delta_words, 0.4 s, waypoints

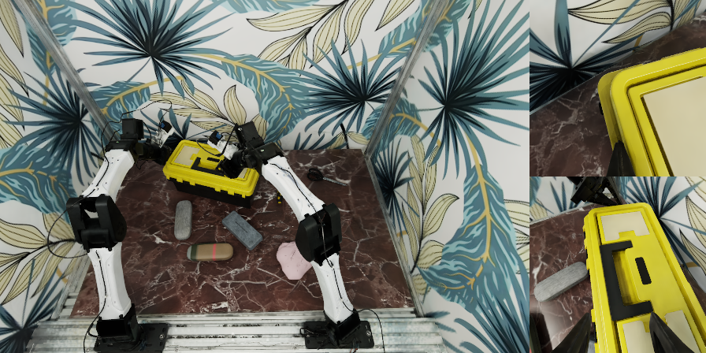R -139 682 564, -68 64 37, 46 -2 89, 54. L -358 752 678, 36 71 60, 84 3 -53, 0. Camera 925, 0 80 60, 100 0 0

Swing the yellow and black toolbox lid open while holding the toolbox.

R left 17 down 12 near 2 tipnear 2 ccw 3 close 1 L right 22 down 3 tipnear 2 cw 1 tipright 1
